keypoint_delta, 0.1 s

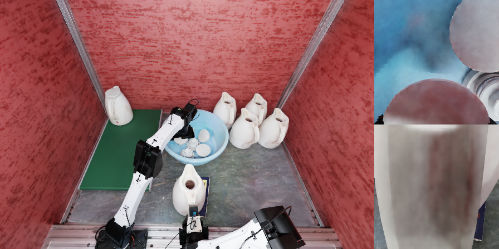R 39 755 185, -5 56 83, 100 -1 7, 23. L -12 770 595, -7 96 25, 98 2 18, 77. Camera 867, 2 74 67, 100 -3 0

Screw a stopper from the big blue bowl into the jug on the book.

R500500500523500502476501499 L508432447471495497550502513
